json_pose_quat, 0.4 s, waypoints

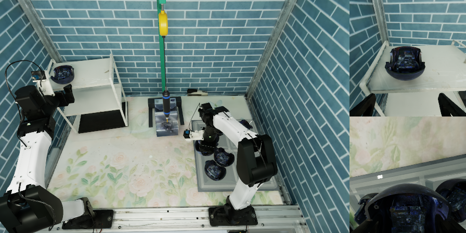R 289 -212 106, -3 6 -100, 98 -21 -4, 76. L 416 410 383, 97 14 -18, 14 -99 0, 89. Camera -148 -47 896, 62 -2 -78, -2 -100 1
{"right": {"position": [0.289, -0.212, 0.106], "rotation": [0.034, -0.776, -0.629, -0.009], "gripper": 0.076}, "left": {"position": [0.416, 0.410, 0.383], "rotation": [0.046, -0.766, -0.053, -0.639], "gripper": 0.089}}

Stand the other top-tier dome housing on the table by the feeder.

{"right": {"position": [0.273, -0.388, 0.113], "rotation": [0.026, -0.861, -0.507, -0.030], "gripper": 0.064}, "left": {"gripper": 0.090}}
